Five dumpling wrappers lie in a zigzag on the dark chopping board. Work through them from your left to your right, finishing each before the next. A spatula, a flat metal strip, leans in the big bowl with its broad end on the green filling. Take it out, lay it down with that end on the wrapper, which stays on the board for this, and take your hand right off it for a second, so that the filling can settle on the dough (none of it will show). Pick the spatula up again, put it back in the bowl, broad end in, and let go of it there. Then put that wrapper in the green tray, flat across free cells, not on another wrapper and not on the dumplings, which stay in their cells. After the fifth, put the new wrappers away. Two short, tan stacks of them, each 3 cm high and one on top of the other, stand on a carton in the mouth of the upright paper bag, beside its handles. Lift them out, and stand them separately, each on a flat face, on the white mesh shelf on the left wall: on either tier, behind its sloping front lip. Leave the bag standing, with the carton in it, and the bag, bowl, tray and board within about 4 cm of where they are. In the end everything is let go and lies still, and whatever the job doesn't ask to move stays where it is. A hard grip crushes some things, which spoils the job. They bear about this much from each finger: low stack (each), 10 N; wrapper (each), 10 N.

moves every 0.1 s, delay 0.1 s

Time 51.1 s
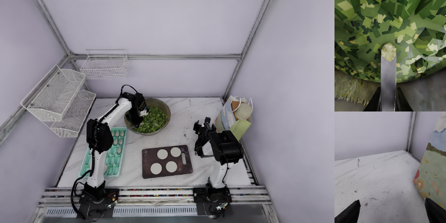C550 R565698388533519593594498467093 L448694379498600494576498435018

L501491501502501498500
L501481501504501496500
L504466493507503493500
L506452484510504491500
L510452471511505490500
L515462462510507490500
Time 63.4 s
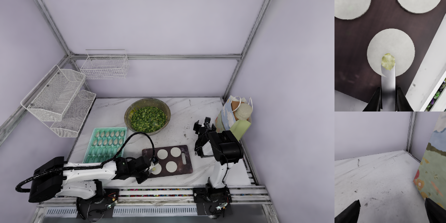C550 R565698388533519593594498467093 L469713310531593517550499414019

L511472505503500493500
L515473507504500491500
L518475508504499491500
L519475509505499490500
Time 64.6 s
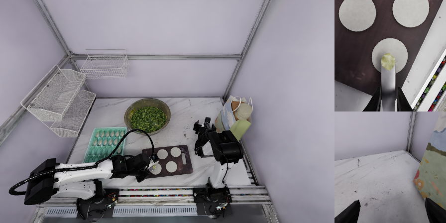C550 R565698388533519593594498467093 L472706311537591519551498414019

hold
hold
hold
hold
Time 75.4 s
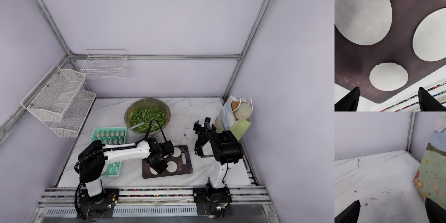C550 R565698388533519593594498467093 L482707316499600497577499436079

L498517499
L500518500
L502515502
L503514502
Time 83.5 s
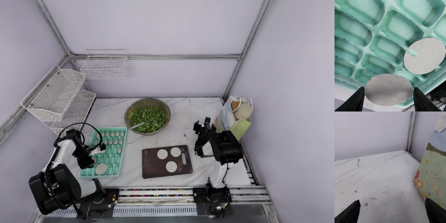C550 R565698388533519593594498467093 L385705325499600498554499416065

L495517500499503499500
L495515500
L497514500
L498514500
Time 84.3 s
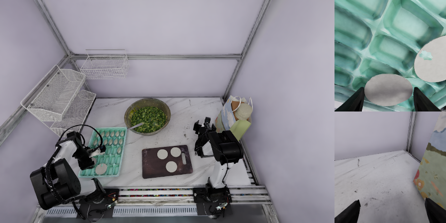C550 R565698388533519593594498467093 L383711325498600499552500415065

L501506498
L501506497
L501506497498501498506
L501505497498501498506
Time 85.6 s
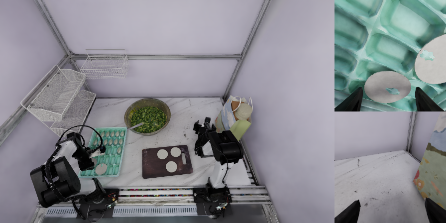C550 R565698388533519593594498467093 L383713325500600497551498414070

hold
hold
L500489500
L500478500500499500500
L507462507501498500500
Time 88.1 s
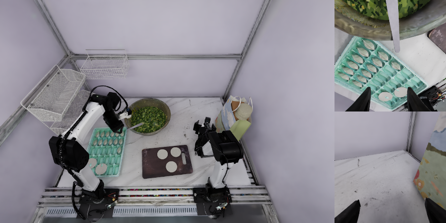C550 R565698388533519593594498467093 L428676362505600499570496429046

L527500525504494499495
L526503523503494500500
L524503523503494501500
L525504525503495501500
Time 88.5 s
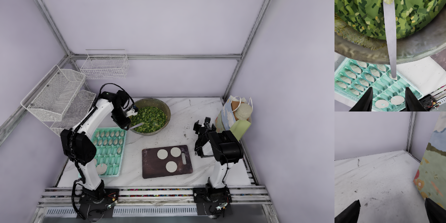C550 R565698388533519593594498467093 L437679369505600500573496432041

L519503517502496501500
L514502514502496502500
L511500512502496502500
L512501512503497502500
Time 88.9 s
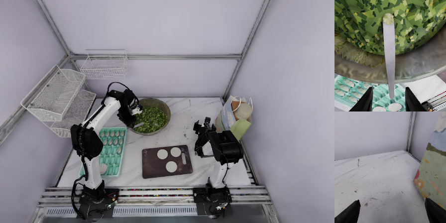C550 R565698388533519593594498467093 L442682373505600499575495434041

L510502510502498503500
L508501509502498503500
L506498509503498502500
L505498508503499502500
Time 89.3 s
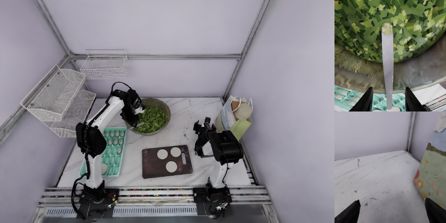C550 R565698388533519593594498467093 L445684375505600498576495435041

L506499508503499502500
L508500509503499502500
L507500508502499502500
L505498506503499502500
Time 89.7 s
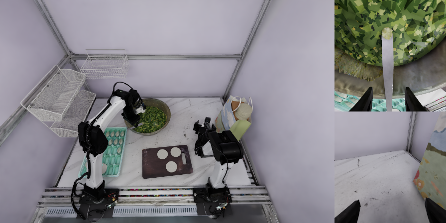C550 R565698388533519593594498467093 L446685376505600497576495435041

L503496505503499502500
L502495504503499502500
L502494504503499502500
L502494504503499502500
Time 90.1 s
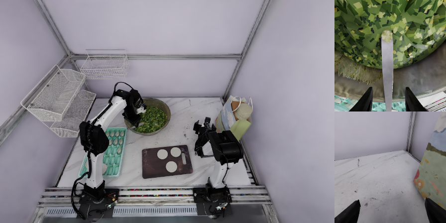C550 R565698388533519593594498467093 L447685377505600498576495436041

L501496503503500502500
L499499502
L498500501
hold
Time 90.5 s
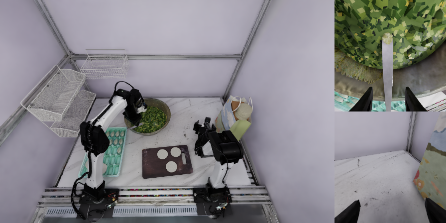C550 R565698388533519593594498467093 L447684377503600500576497436041

hold
hold
hold
L502508502497499502495
L503514504496499503495
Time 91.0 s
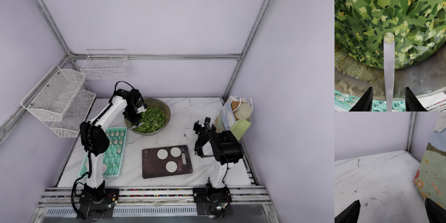C550 R565698388533519593594498467093 L447685378502600500577498436039

L504516505496499503495
L503517503496500503500
L502512503
L502509503
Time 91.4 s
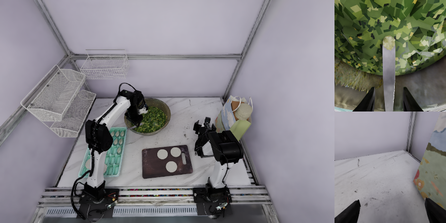C550 R565698388533519593594498467093 L448690379499600495577497436035

L502508503500499501500
L502510503
L501513502
L501514501
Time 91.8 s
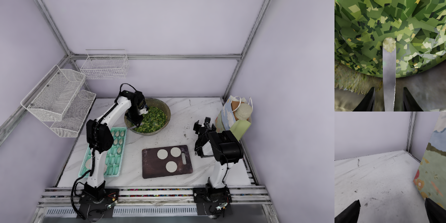C550 R565698388533519593594498467093 L448691379498600495577498437035

L501513500
L501510500
L501506501
L501504501500500500495
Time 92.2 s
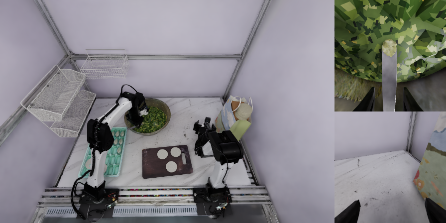C550 R565698388533519593594498467093 L448694379498600494578498437035

L501503500500500500495
L500504500499500500495
L500503500499500500495
L500503500499500500495
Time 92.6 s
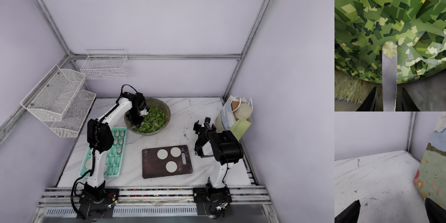C550 R565698388533519593594498467093 L448694379498600495578498437028

L500503500499501500495
L500502500500500500495
L500501500500500500495
L500500500500500500495
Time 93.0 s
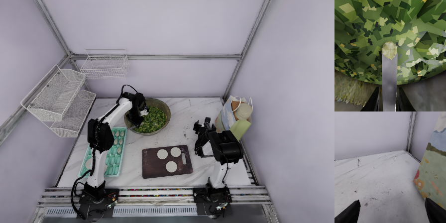C550 R565698388533519593594498467093 L448695379498600494578498437021

L500499500500501500495
L500499500500500500495
L500499500500500499495
L501499501500500499495
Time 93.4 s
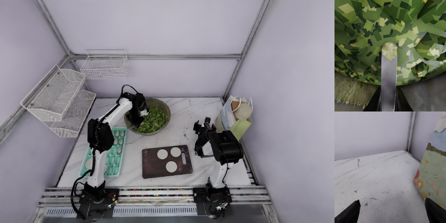C550 R565698388533519593594498467093 L448695379498600494578498437018

L501499501500500499507
hold
hold
hold
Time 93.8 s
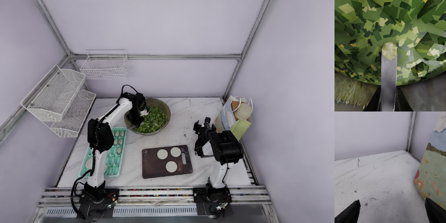C550 R565698388533519593594498467093 L448695379498600494578498437018

L500489501503500498500
L500478501505500497500
L506462494509500493500
L512446486513501490500
L519446474513500490500
L525456465511500491500
L529473461507499493500
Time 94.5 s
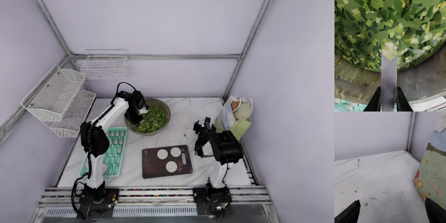C550 R565698388533519593594498467093 L452682373504600504576499436018

L521488473503498496500
L519492476503497496500
L520491474505497496500
L522489465505497495500
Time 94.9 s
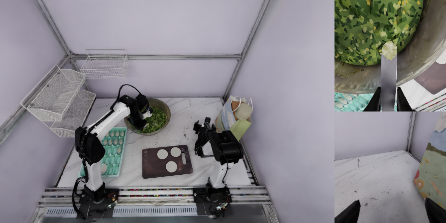C550 R565698388533519593594498467093 L458683364505600503576498435018

L520485473506498495500
L520485475508497494500
L520489474508496493500
L522492467508496493500
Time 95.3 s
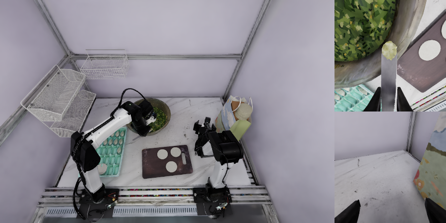C550 R565698388533519593594498467093 L465681353509599506575497434018

L518490476508496494500
L518494480509496493500
L518501480510495493500
L520506474510495494500
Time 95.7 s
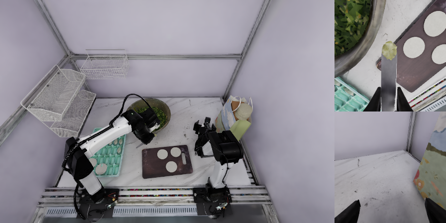C550 R565698388533519593594498467093 L471682343512599510575497434018

L518500482509496494500
L516505490510495492500
L513515493511495491500
L513525488511495492500
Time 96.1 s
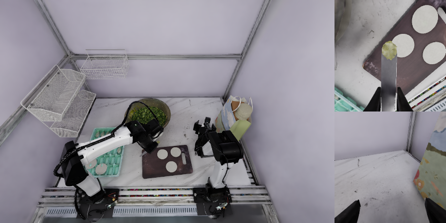C550 R565698388533519593594498467093 L475688335514598514576498435018

L515514493510497492500
L517512500511496490500
L515511504511496489500
L511516502510496491500
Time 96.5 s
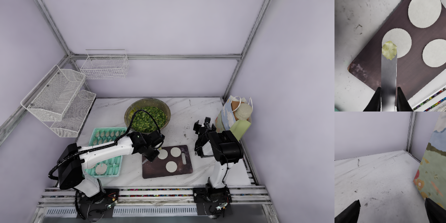C550 R565698388533519593594498467093 L478698330517597518576499435018

L511508502509497492500
L512503505509497492500
L511502506509497492500
L508504504508498493500
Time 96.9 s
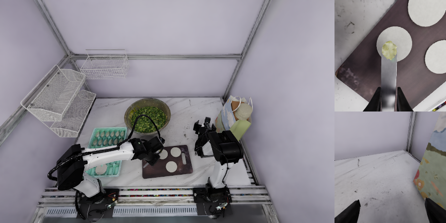C550 R565698388533519593594498467093 L479703328519596521576499435018

L507504503507498494500
L507501504506498494500
L507500505506498494500
L506501504506498495500
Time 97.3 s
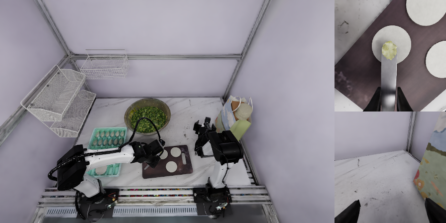C550 R565698388533519593594498467093 L481707327522595523576498435018

L505502503506498496500
L505502503505498496500
L504500504505498497500
L503499505504498497500
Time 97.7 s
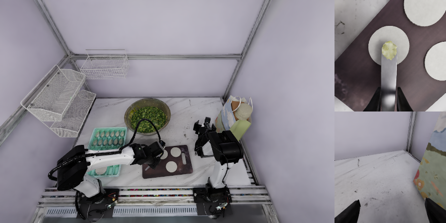C550 R565698388533519593594498467093 L481708327524594525576498436018

L502498505504498498500
L501498504504498498500
L500499504504498498500
L500499504503499498500
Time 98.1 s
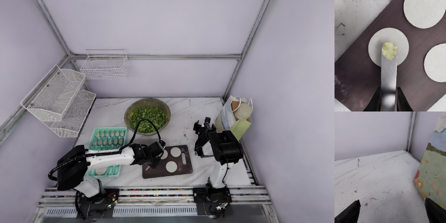C550 R565698388533519593594498467093 L482708327524594526577498436018

L501498503503499499500
L502496503502499498500
L502496502
L501496501
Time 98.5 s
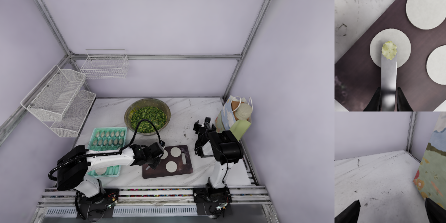C550 R565698388533519593594498467093 L482709328525593528577499437018

L500497500
L500497500
L500498500
hold
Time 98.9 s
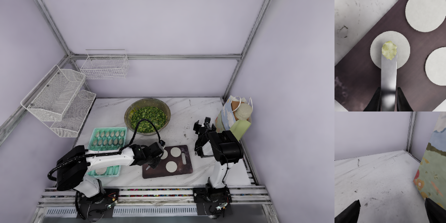C550 R565698388533519593594498467093 L482708328525593528577498437018

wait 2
L500504500
L500508500
L501510500
L502512501
L503510501
